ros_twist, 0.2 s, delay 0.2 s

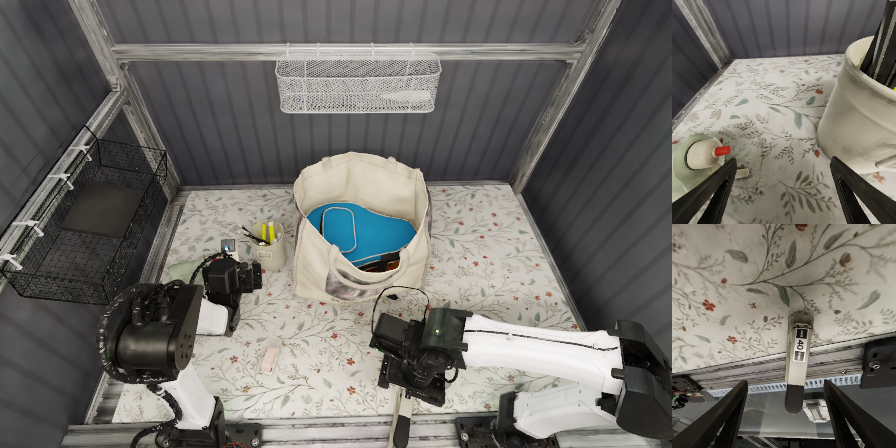R 71 -91 91, -7 11 -99, -30 -95 -8, 79. L 409 312 46, 88 12 -45, 10 -99 -8, 94. Camera -137 53 865, 64 -2 -77, -2 -100 0

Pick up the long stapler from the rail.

right_twist: {linear: {x: -0.024, y: 0.003, z: 0.006}, angular: {x: -0.02, y: 0.10, z: -0.01}}
right_gripper: {position: 0.078}
left_twist: {linear: {x: 0.000, y: 0.000, z: 0.000}, angular: {x: 0.00, y: 0.00, z: 0.00}}
left_gripper: {position: 0.094}
